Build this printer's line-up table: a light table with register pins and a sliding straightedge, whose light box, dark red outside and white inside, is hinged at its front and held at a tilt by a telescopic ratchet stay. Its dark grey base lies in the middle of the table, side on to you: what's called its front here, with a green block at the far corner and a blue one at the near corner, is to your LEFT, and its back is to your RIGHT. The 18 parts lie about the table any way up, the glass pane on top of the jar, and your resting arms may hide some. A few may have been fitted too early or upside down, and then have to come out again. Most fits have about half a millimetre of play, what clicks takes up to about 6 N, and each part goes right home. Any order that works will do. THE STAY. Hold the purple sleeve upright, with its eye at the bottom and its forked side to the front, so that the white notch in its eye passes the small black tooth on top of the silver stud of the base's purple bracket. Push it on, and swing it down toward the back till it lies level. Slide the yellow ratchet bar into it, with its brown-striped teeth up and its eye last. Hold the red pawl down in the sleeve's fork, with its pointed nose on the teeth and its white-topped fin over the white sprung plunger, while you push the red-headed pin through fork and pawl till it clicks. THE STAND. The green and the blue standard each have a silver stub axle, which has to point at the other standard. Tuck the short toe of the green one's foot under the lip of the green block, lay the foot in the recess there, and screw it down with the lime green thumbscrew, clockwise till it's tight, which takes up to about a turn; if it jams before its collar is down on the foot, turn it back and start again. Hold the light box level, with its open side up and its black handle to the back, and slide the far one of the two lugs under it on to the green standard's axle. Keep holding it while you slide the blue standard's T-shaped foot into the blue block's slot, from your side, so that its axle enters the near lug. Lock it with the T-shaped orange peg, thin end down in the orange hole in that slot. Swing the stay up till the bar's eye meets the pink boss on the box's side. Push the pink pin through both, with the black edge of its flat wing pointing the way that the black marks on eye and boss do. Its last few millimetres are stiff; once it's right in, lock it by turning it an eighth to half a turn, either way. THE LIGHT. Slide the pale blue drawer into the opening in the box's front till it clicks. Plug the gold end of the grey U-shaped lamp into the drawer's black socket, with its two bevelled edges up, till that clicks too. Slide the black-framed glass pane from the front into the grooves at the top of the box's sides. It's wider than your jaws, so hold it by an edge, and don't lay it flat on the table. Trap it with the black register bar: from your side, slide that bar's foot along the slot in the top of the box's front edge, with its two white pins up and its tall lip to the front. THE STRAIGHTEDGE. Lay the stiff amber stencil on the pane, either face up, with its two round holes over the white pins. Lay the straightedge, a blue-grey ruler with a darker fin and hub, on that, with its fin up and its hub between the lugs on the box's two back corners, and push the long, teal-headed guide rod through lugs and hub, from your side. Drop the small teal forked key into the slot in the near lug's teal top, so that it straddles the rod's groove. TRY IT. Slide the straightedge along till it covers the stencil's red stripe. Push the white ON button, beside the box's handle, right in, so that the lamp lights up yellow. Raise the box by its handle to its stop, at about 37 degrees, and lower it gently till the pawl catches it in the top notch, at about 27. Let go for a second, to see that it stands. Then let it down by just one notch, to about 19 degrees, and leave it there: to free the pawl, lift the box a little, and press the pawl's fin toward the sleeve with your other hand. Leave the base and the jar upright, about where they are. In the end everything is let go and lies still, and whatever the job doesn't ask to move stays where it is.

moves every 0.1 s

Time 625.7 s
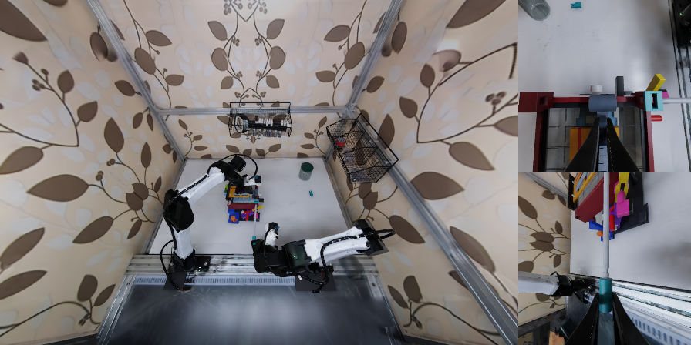C550 R487685296441562552571570496016 L485686361550586500497501400009

R500500505 L500503500
R500499505 L500503500
R500499504 L500503500
R500500504 L500503500
R500500504 L500503500
